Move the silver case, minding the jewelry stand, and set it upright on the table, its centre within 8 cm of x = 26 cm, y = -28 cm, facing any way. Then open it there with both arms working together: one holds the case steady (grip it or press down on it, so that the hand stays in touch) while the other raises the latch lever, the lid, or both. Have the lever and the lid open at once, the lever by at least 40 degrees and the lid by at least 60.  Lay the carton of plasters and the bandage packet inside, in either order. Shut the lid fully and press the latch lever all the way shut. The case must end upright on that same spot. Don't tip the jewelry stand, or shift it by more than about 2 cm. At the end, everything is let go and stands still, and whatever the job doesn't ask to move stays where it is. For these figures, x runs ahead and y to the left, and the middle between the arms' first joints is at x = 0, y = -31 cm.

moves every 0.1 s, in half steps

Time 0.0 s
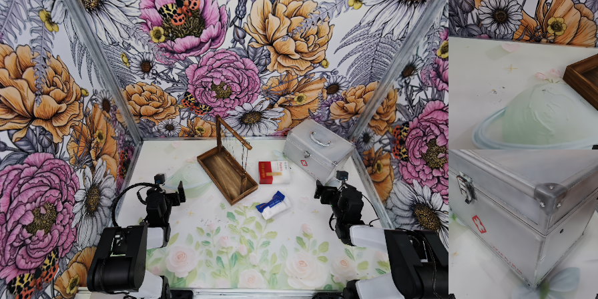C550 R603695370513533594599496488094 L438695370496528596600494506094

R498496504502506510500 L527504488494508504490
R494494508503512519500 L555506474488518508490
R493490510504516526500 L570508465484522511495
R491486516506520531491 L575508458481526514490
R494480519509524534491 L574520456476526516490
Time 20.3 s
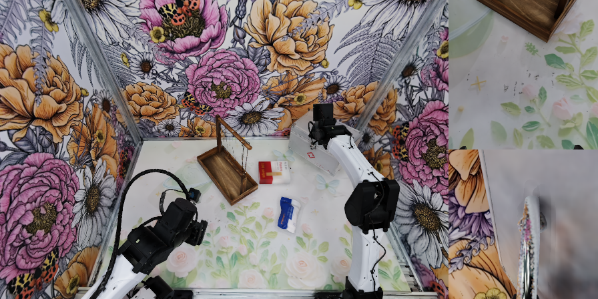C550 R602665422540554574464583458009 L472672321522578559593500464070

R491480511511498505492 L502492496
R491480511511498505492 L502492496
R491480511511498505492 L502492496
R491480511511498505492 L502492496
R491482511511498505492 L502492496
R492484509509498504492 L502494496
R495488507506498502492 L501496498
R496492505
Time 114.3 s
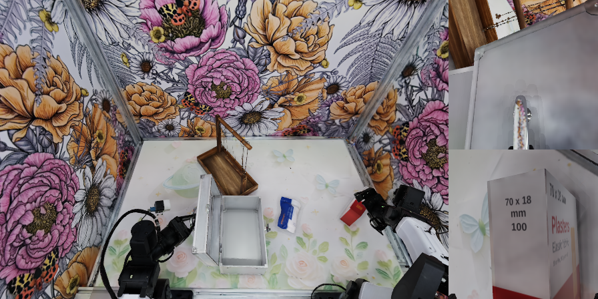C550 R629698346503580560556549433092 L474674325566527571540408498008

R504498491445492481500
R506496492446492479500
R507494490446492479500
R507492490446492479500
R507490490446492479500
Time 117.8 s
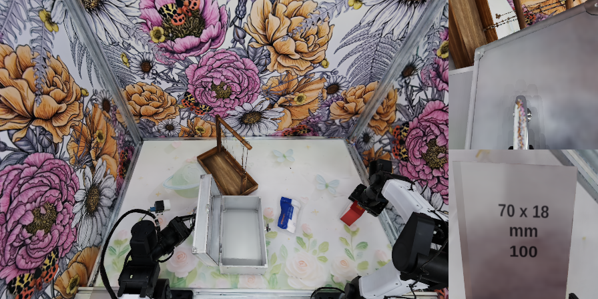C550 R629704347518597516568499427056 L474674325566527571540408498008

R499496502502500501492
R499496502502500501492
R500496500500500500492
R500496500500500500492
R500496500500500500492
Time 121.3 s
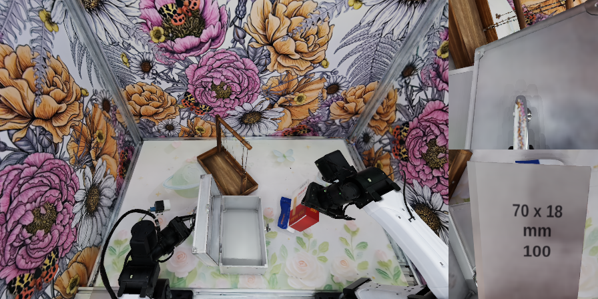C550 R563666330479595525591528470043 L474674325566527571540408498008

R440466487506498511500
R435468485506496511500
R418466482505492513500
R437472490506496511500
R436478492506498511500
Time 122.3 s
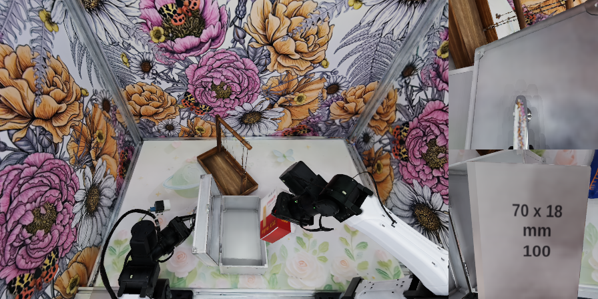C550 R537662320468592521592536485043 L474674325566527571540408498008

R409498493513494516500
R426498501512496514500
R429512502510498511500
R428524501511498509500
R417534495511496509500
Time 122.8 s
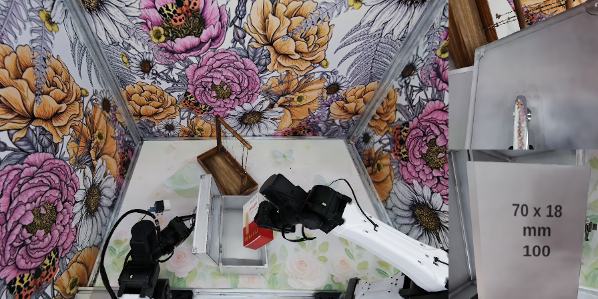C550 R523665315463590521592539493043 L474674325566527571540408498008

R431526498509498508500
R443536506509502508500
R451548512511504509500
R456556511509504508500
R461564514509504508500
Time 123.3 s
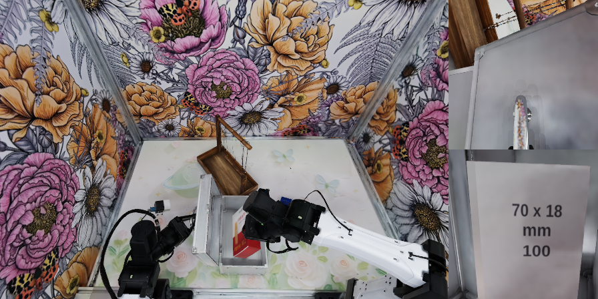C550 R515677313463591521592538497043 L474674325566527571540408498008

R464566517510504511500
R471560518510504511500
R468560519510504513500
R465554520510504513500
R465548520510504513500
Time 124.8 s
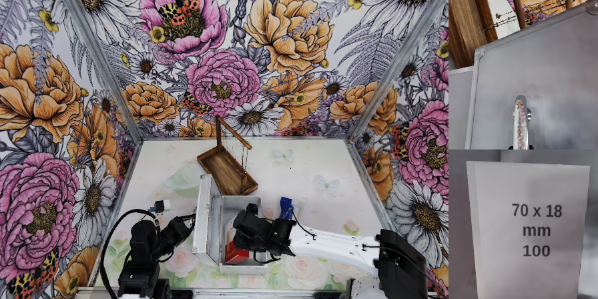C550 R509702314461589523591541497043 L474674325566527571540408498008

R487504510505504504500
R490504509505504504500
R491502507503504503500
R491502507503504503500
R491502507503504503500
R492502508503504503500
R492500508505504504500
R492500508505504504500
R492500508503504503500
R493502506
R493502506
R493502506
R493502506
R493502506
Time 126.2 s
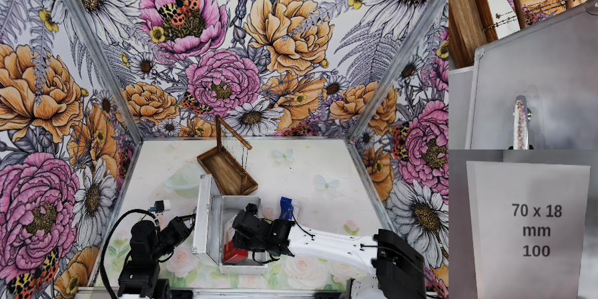C550 R508702314460589524591541497043 L474674325566527571540408498008

R493500506
R496502505
hold
hold
hold
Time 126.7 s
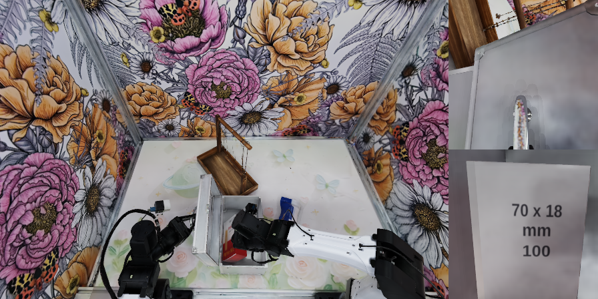C550 R507702315460588525590543496043 L474674325566527571540408498008

hold
R504500500502500501514
R509496500502500501511
R520494500500500489506
R529488499499498482500
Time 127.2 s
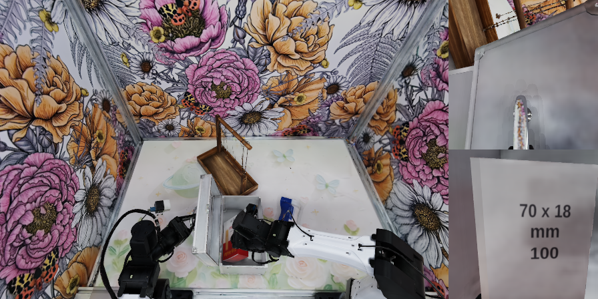C550 R508704315461589525591541496055 L474674325566527571540408498008

R538484499500498474500
R541482500500498470500
R546488500500498465500
R551494498499498462500
R544498495498498469500
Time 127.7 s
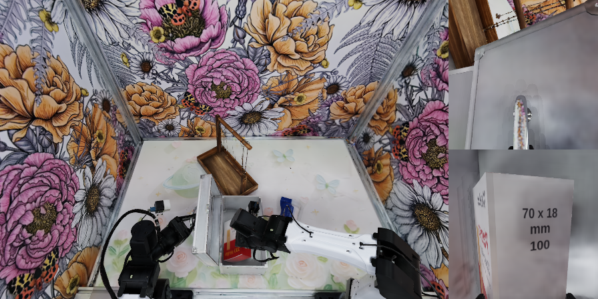C550 R513701315475593526596527495055 L474674325566527571540408498008

R534498493499496478500
R522472494499496487500
R513448495500496491500
R514416497
R526400496
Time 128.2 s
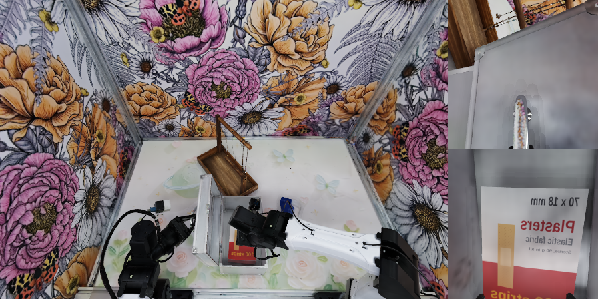C550 R514695316480595525597522496054 L474674325566527571540408498008

R544388493499498493500
R557378490498498495500
R552408490498498495500
R545446491499498493500
R539480491495498491500
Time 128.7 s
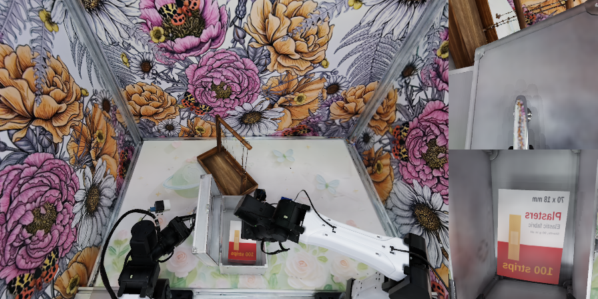C550 R517680315479594526597523497054 L474674325566527571540408498008

R529488493497498492500
R521486496
R519486497
R518484499
R518484499
R518484499
R518484499
R516484498
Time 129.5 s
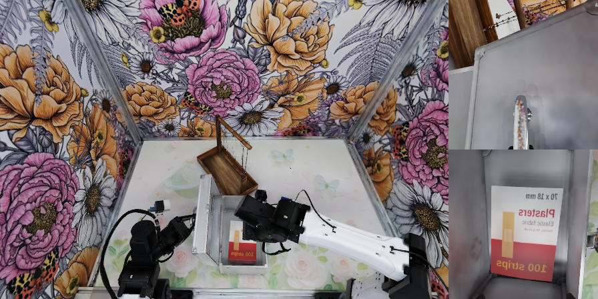C550 R519680314481595525598521497054 L474674325566527571540408498008

R516484498
R513484499
R511482500
R511482500
R510482502
R510482502
R510482502
R510482502
R508482501
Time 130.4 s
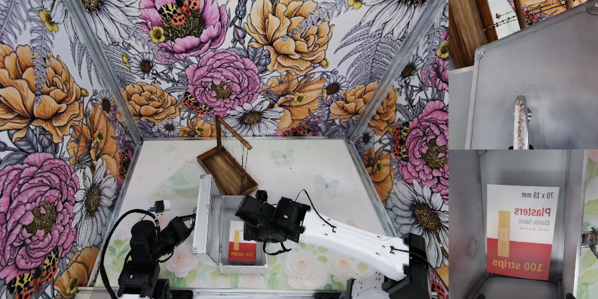C550 R520681314482595524598519497054 L474674325566527571540408498008

R508482501
R506482501
R506484501
R506484501
R504484500
R530494515501506498500
R555504530501512494500
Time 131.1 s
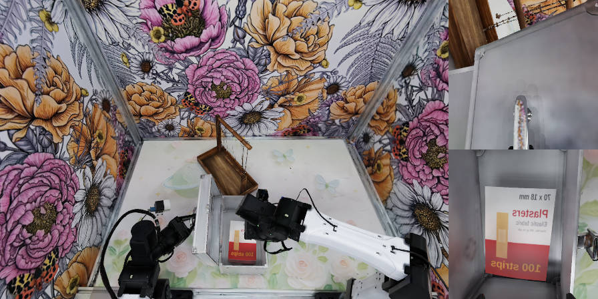C550 R522680316483595525598519496054 L474674325566527571540408498008

R575516539500516491500
R585526541501516487513
R583528540502516486513
R578526542502516486508
R575526543504516486517
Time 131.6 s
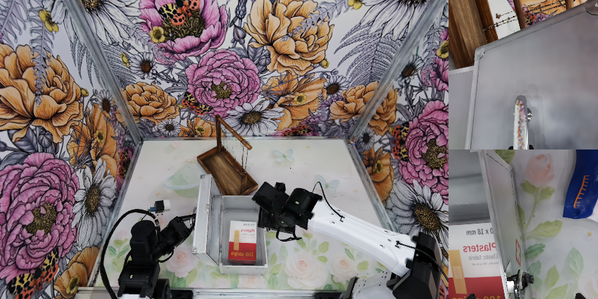C550 R537686325494597525598510482071 L474674325566527571540408498008

R576526541504514486517
R573526538503514488509
R551516529504508491500
R542512523505506493510
R537510520505506493510
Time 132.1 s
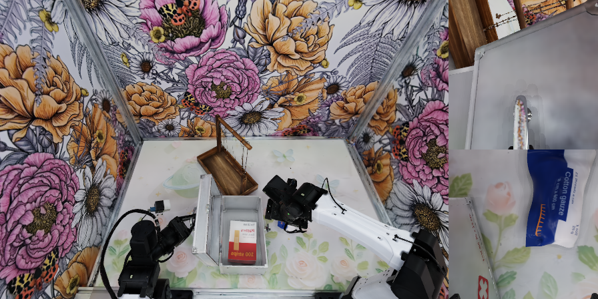C550 R549690331503597526596504474090 L474674325566527571540408498008

R540512519503508493505
R536510518503506493500
R529510513502504494500
R526510509502504494500
R525510508502504494500
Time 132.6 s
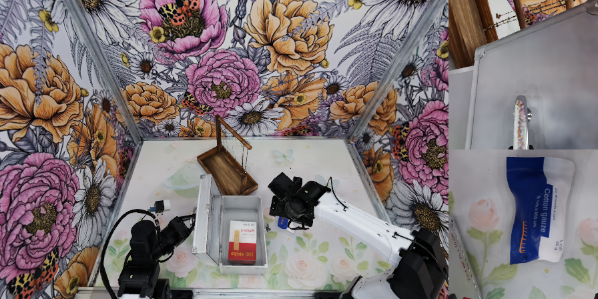C550 R554692334507596527595502469092 L474674325566527571540408498008

R523508508502504494500
R523508508501504494500
R523508508501504494500
R518508503
R513508501
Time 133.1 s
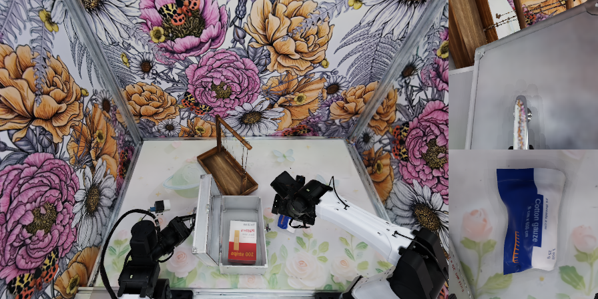C550 R556693336509596528594501467092 L474674325566527571540408498008

R510508498
R510508498
R510508498
R510508498
R510508498
R510508498
R508506497
R505504498
hold
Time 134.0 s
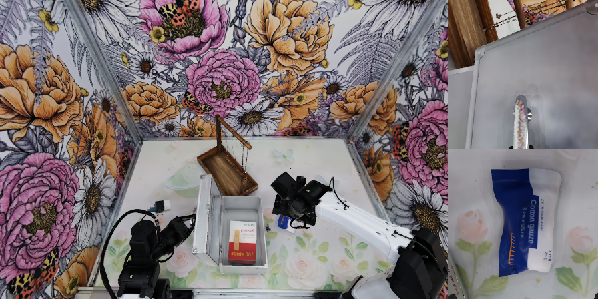C550 R557694336510596528594499467092 L474674325566527571540408498008

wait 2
R505528513
R512554527
R513560532
R507568538
R499570543
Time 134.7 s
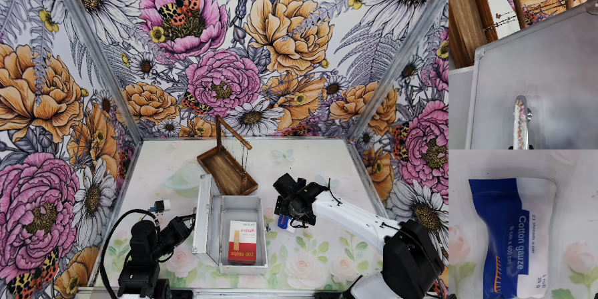C550 R561703340513596526594497466092 L474674325566527571540408498008

R497558538502498505500
R493558527502498505500
R488554519503498508500
R484540511501496507500
R485542509499498506500
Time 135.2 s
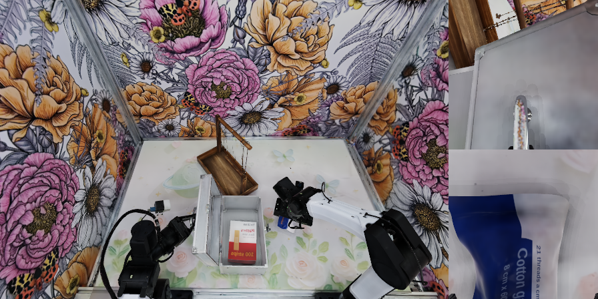C550 R563714343513595527594497466092 L474674325566527571540408498008

R485538509501498507500
R489542506
R490534502
R489528506
R487524505
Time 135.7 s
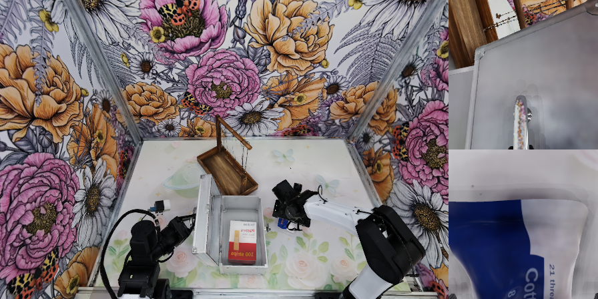C550 R562719344512595528594498466092 L474674325566527571540408498008

R488528502
R490528498
R492528499
R492526499
R492524499
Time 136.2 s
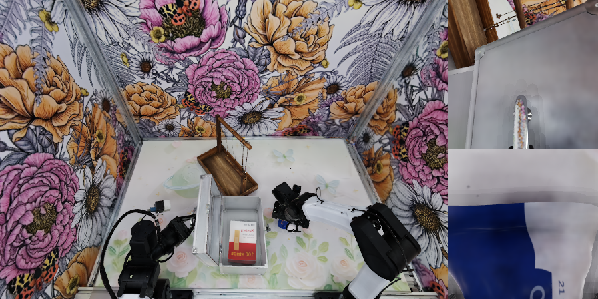C550 R562722345512595529594499466092 L474674325566527571540408498008

R490520498
R493518495495498502500
R495518491493498501500
R496518489493500501500
R496518489493500501495
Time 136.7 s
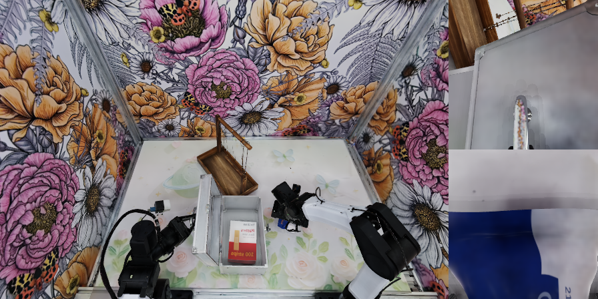C550 R562722346511595530594500466092 L474674325566527571540408498008

R496518489493500501495
R496518489493500501490
R497518488491500500490
R497518488491500500490
R497518488491498500490
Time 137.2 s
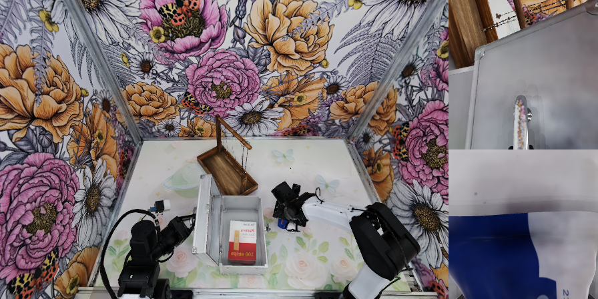C550 R562722346511594531594500466077 L474674325566527571540408498008

R497518488491498500490
R497518486491500500490
R497518486490500502490
R497518486490500502490
R496518485490500502495
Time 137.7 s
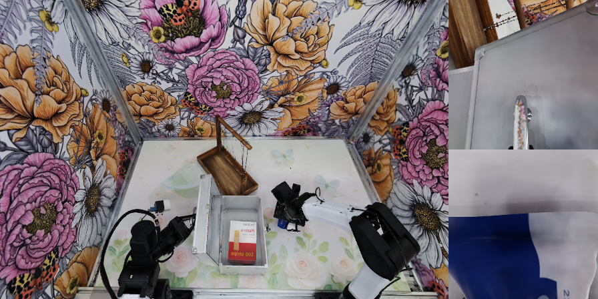C550 R562722346511594531594500466071 L474674325566527571540408498008

R496518485490500502495
R496518485490500502495
R496518485490500502505
R497518486490500502500
R497518486491498500500
R497518486491498500500
R497518486491500500500
R497518486491500500500
R497518486491500500500
R498470488491498500500
R501422492491498500500
R500378485489484504500
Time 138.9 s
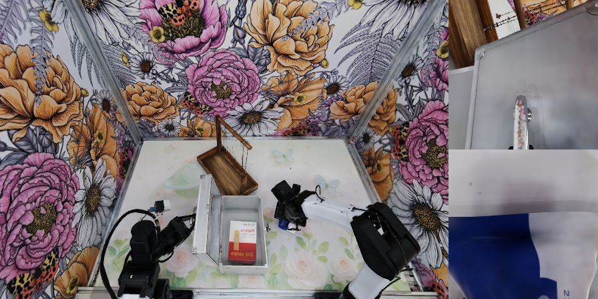C550 R562719344512596526594497467071 L474674325566527571540408498008

R501340483494472508500
R498326469495464511500
R495332452490460509500
R472350438484462506500
R454362430483468504500
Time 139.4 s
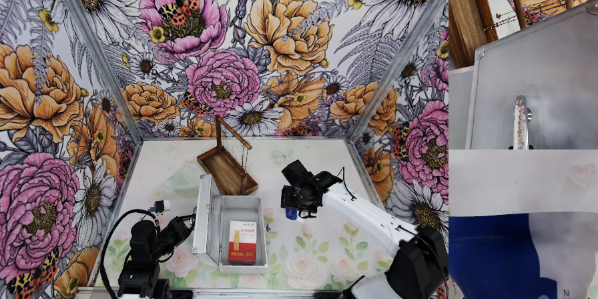C550 R559689342501597525599504484071 L474674325566527571540408498008

R438392432488478502500
R430420435491484500500
R433444443492494499500
R452464460492500499500
R446470468
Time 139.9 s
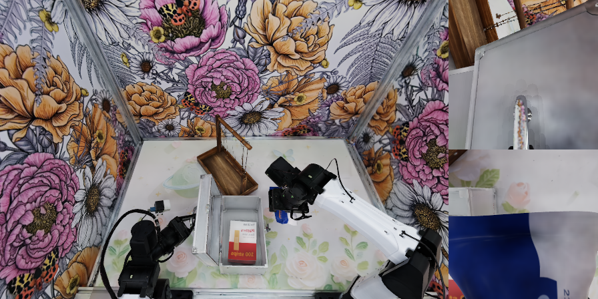C550 R545676333498598521600503495071 L474674325566527571540408498008

R438472471500504500500
R421468472
R437472479506504502500
R440480483508506501500
R438488482510506502500
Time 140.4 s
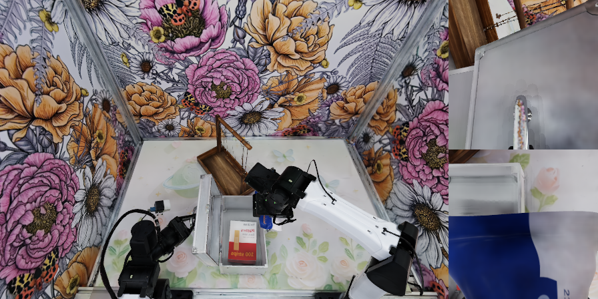C550 R531674328497598520600504496071 L474674325566527571540408498008

R423490482510506502500
R434490487510504502500
R438498488512504503500
R438508486512502503500
R425516483513500506500
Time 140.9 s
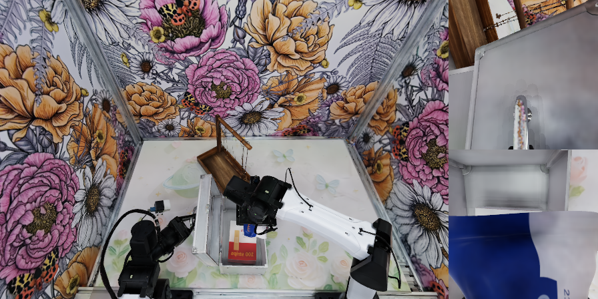C550 R518677323499598521600502497071 L474674325566527571540408498008

R432508490512500507500
R454524495511502509500
R472538499511504509500
R481540498512504507500
R480544496511502509500
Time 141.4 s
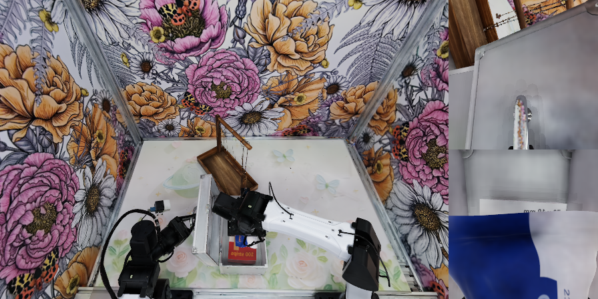C550 R513690320501598521600499498071 L474674325566527571540408498008

R471542496513502514500
R473534497512502514500
R473528501513502514500
R471528507513502516500
R477538508512500514500
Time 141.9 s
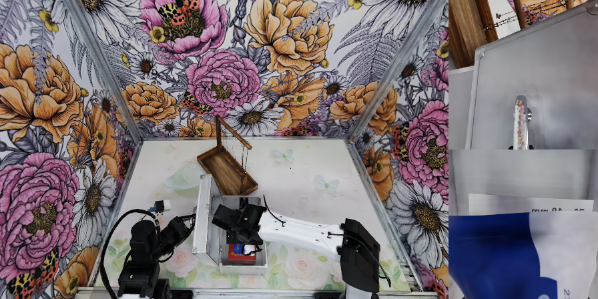C550 R512702318500597522600501497071 L474674325566527571540408498008

R479542508510500511500
R476520509510500511500
R476504509509500510500
R480494506508500508515
R485492504507500505515
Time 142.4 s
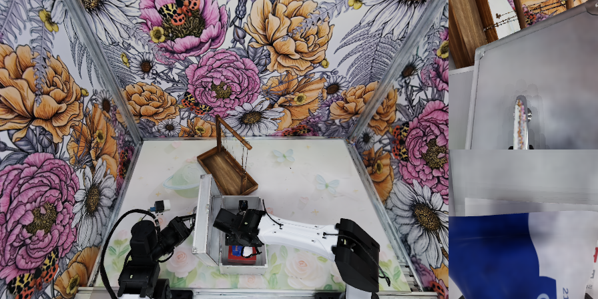C550 R511707319496597524600505497080 L474674325566527571540408498008

R490494502506500502509
R491494500506500502500
R491494500506500502500
R493494501506500502500
R494468499
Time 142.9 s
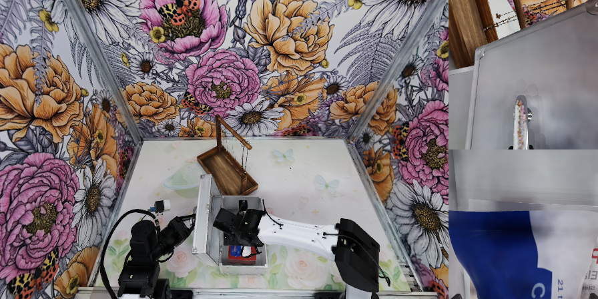C550 R510707319495597525600505498085 L474674325566527571540408498008

R494444498
R495420496
R493400495506500502500
R499384493506500502500
R507370490506500502500
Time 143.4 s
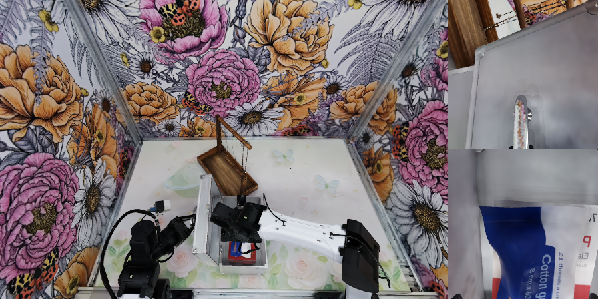C550 R509698319495597525600506498085 L474674325566527571540408498008

R514358488
R521350487
R523386486
R525430487
R526472485503500493500
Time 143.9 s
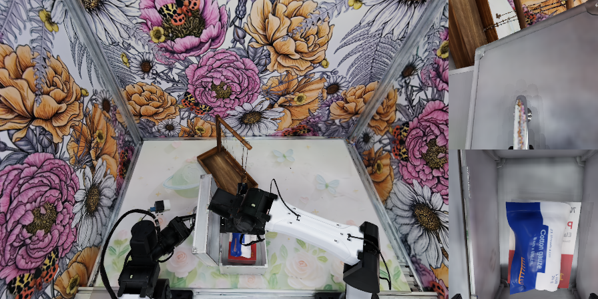C550 R509678319494597525600507498085 L474674325566527571540408498008

R517478490
R507476494
R504474495506500502500
R502474496507500503500
R502474496507500505500
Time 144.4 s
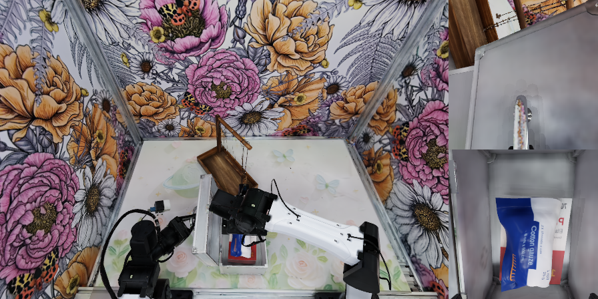C550 R510678318496597524600505498085 L474674325566527571540408498008

R499474497507500505500
R501474498507500505500
R501474498507500505500
R501474498507500505500
R499474497507500505500
R501474498507500505500
R501476498507500505500
R501476498507502505500
R501476498507500505500
R501476498507500505500
R501476498507500505500
R501476498505500504500
R501476498505500504500
R501476498505500504500
R501476498507500505500
R499476497507500505500
R498476499507500505500
R519486486502498520500
R536496476499496537500
R548500469497494551481
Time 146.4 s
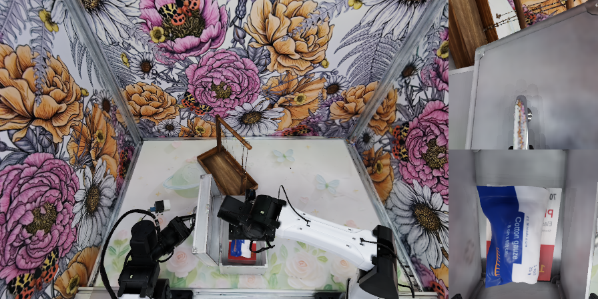C550 R518682314493597522600507498081 L474674325566527571540408498008

R533490475496494564481
R513492486498492571473
R506500487496488570483
R505506489496486570474
R505504493498484571482
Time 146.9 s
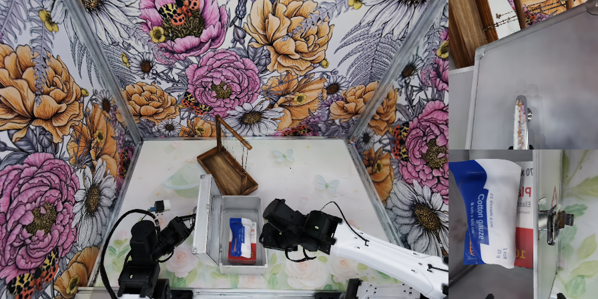C550 R530687309465592517593536495043 L474674325566527571540408498008

R503502497499482572473
R504500502499482572482
R500498504502480571481
R499496506504478571489
R495490507506474572490
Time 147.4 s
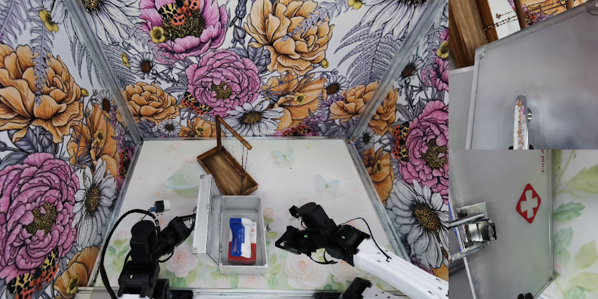C550 R540697309434574511574567489001 L474674325566527571540408498008

R494486508508474573500
R491478507511474575500
R491476505512474573500
R475476502514474563500
R461472505516476553500
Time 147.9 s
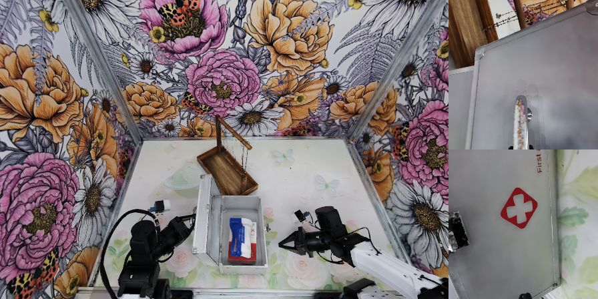C550 R543703310413549505548587486000 L474674325566527571540408498008

R447472507520480539500
R441474511520486528500
R436476512519490521500
R439482515517494516500
R457482519516498513500
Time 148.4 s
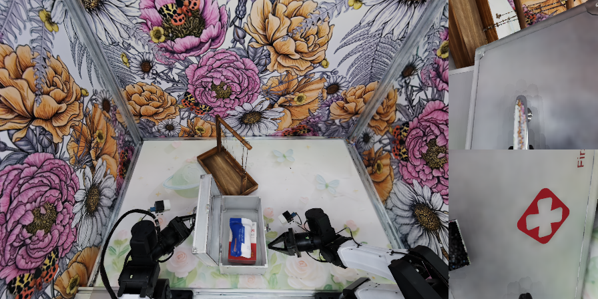C550 R534705310408539500539592491000 L474674325566527571540408498008

R474478519515500511500
R487474516513500510500 L511492494497504501492
R490478509511498509500 L522482490496510500492
R491482507509498508500 L537472485495512511492
R491482505510498507500 L550462485494514519492
